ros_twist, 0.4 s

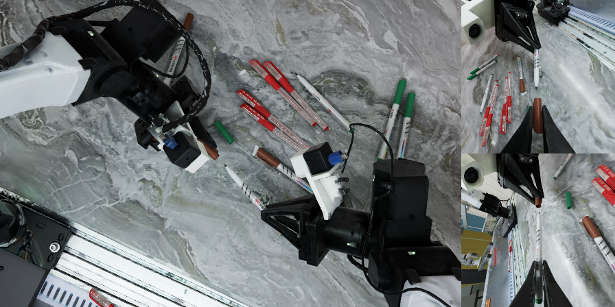R 178 -60 75, -16 85 -50, 64 -30 -71, 9. L 229 68 77, -17 -77 -61, -88 40 -26, 13. Camera 145 -10 746, 13 6 -99, 41 -91 0

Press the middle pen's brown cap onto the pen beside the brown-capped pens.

right_twist: {linear: {x: 0.000, y: 0.000, z: 0.000}, angular: {x: 0.00, y: 0.00, z: 0.00}}
right_gripper: {position: 0.000}
left_twist: {linear: {x: -0.004, y: -0.027, z: 0.000}, angular: {x: 0.00, y: 0.00, z: 0.00}}
left_gripper: {position: 0.000}
